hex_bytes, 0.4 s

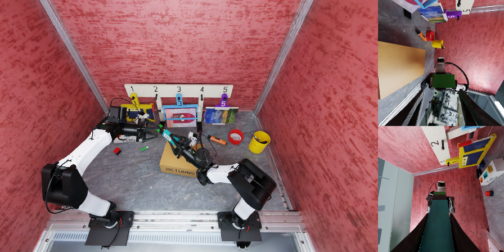R -82 622 431, -76 -20 61, -29 95 -5, 34. L -156 602 454, 95 29 10, 28 -96 6, 64. Camera 881, 0 77 63, 100 0 0

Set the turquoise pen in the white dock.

800800800800800800FFF7D27E18AB8037EA7EA507
